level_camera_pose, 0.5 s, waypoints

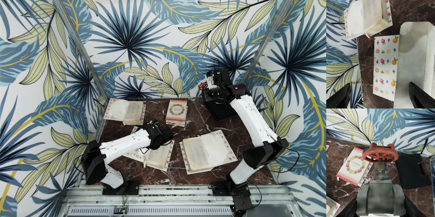R 244 545 561, -9 71 70, 98 -7 20, 58. L -141 697 372, -48 69 55, 75 64 -15, 89. Camera 879, -2 77 64, 100 3 0
R561636390491571570598493520058 L465674343452569555575564485089

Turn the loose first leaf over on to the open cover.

R561636390491571570598493520017 L450678347460581543582552478090
